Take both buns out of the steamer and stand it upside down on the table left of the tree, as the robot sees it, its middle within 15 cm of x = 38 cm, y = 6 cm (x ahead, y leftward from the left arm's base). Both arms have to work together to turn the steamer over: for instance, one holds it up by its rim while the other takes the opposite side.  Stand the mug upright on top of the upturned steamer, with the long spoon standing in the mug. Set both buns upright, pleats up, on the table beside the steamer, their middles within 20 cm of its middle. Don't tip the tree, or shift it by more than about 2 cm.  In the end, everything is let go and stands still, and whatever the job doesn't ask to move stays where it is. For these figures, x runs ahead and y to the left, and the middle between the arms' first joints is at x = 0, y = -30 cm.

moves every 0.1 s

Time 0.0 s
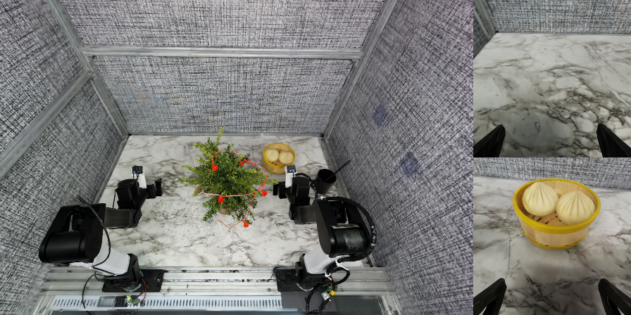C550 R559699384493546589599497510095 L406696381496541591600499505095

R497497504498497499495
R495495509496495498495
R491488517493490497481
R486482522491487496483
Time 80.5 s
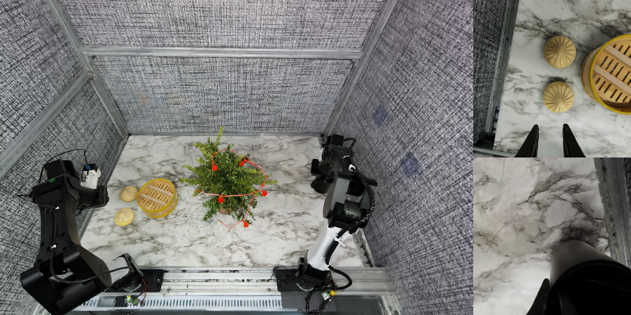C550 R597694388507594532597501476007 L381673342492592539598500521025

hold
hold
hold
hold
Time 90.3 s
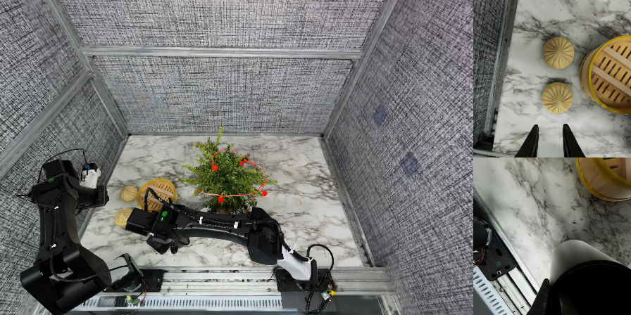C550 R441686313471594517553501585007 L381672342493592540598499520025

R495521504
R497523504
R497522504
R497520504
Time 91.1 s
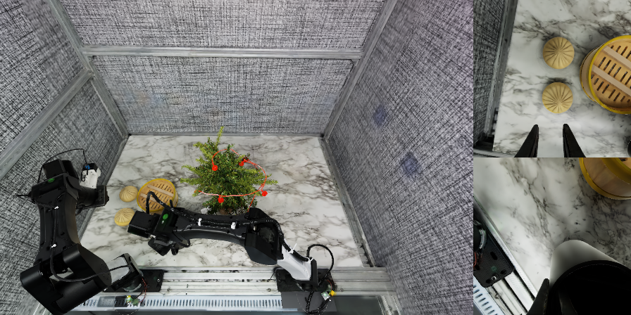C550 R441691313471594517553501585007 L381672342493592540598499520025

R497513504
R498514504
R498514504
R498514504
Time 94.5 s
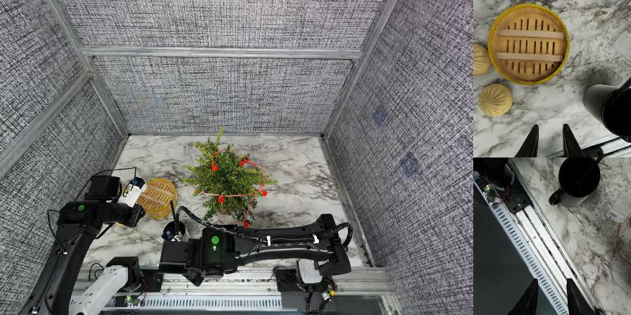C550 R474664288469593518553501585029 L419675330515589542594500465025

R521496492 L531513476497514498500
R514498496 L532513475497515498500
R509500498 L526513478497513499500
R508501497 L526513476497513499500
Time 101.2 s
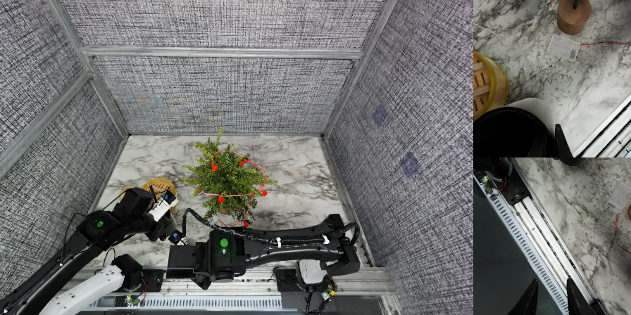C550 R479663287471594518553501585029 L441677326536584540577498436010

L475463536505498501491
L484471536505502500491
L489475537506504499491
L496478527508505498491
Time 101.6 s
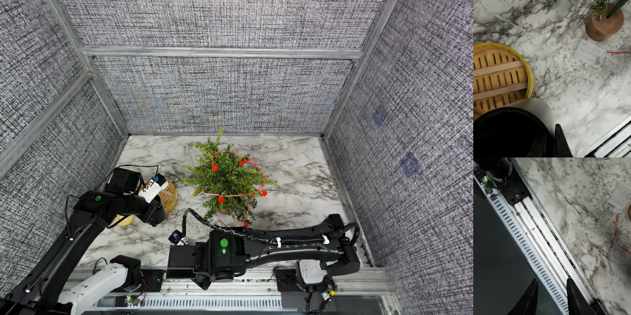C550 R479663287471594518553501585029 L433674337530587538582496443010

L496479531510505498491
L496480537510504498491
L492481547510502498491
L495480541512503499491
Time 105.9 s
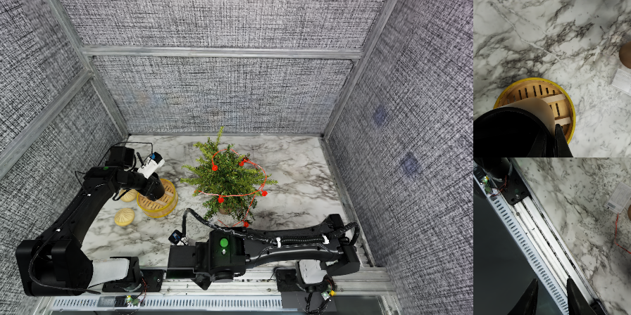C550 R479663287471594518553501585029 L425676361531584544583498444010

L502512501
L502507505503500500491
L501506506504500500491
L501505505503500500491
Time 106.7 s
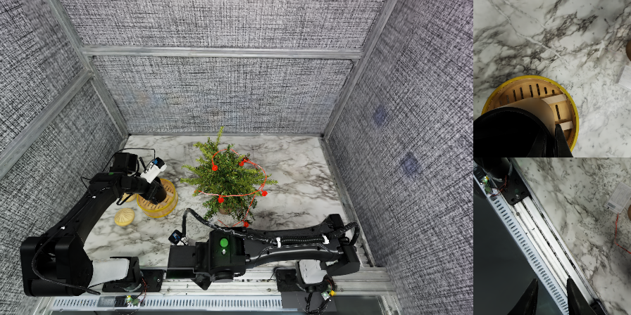C550 R479663287471594518553501585029 L426682361531584544582499443010

L501504502
L501504502
L501503501
L501503500
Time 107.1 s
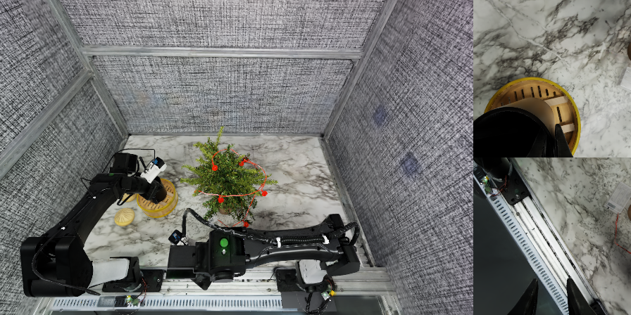C550 R479663287471594518553501585029 L426682362531583546582500443010

L501503500
L501503500
L501503500
L500503499
L500503499
L500503499
L500503499
L500503499
L500503499
L500503499
L500503499
L500503499
L500503499
L500503499
L500501499499500500521
L500500499499500500521
L500500499499500500517
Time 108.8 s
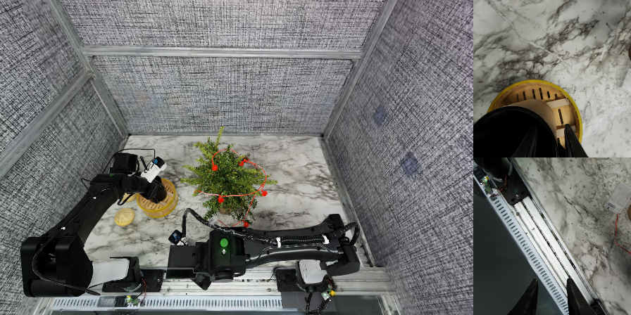C550 R479663287471594518553501585029 L426682363531582547582501443029

L499501497
L497494492
L494487487
L489474479
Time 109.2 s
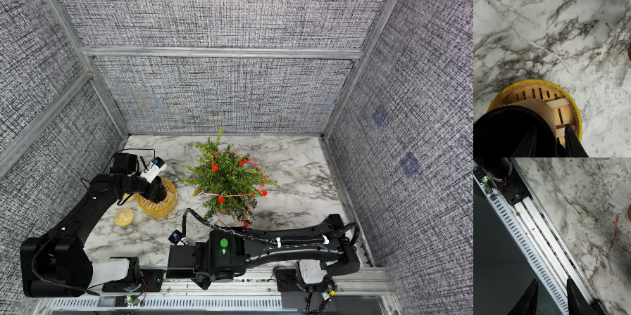C550 R479663287471594518553501585029 L425681362531583547582501443029

L485460473
L482453471
L484455467497502500500
L492474471495502500500
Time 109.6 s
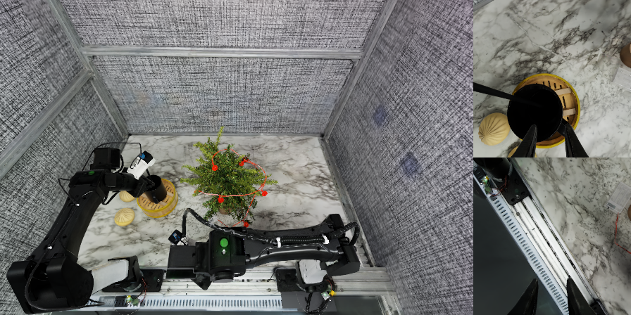C550 R479663287471594518553501585029 L420667358530580551583504445029

L498490476493503499500
L501500482493502499500
L500499486494502499500
L499498490496501499500
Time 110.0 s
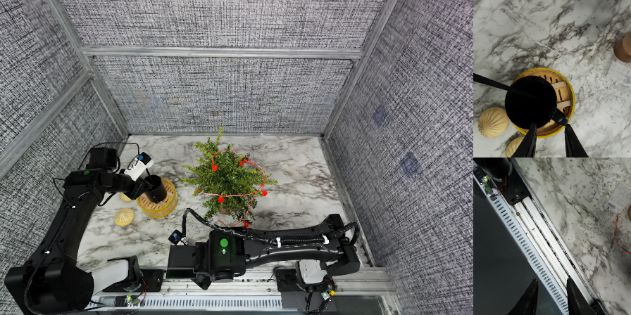C550 R479663287471594518553501585029 L420666355531582548582502443029

L499497491496501499500
L500497493
L500498495
L500500497
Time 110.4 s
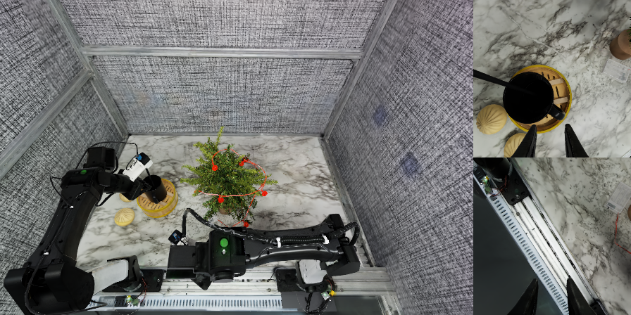C550 R479663287471594518553501585029 L420665353532583546582500443029

hold
hold
hold
hold
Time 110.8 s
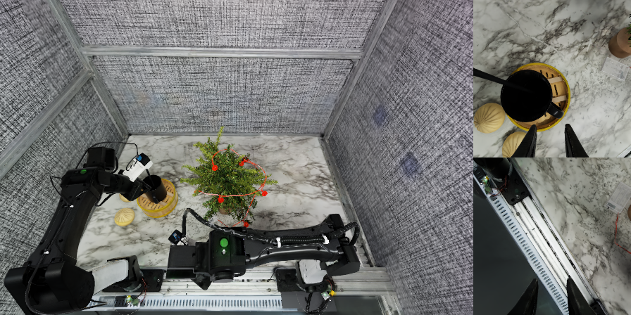C550 R479663287471594518553501585029 L420666352532584545582499443029

hold
hold
hold
hold
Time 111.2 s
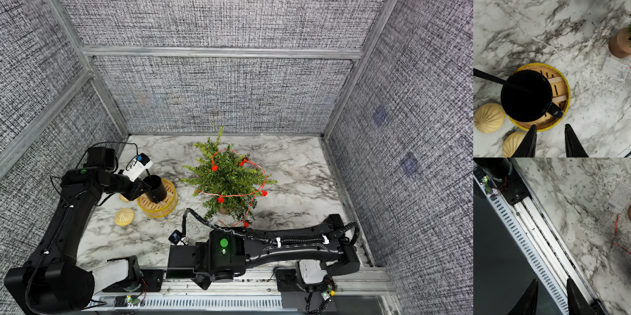C550 R479663287471594518553501585029 L420666352532583545582499443029

hold
hold
hold
hold
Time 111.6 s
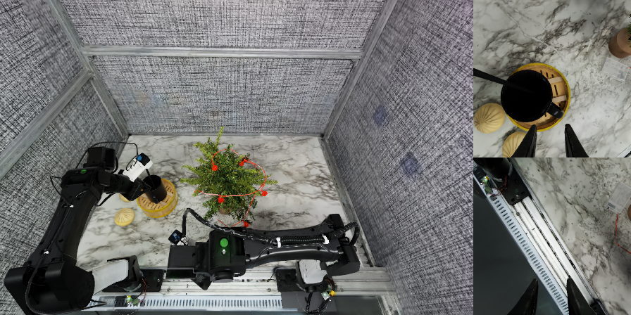C550 R479663287471594518553501585029 L420666352532583545582499443029

hold
hold
hold
hold
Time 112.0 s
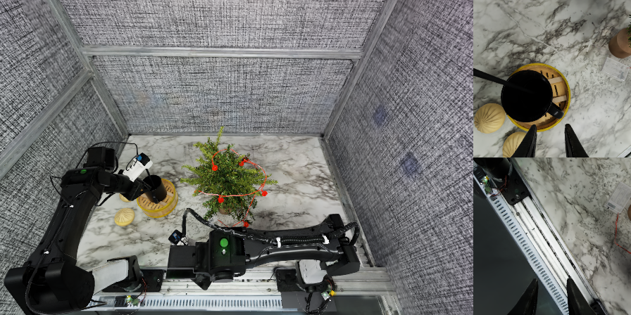C550 R479663287471594518553501585029 L420666353532583545582499443029

done
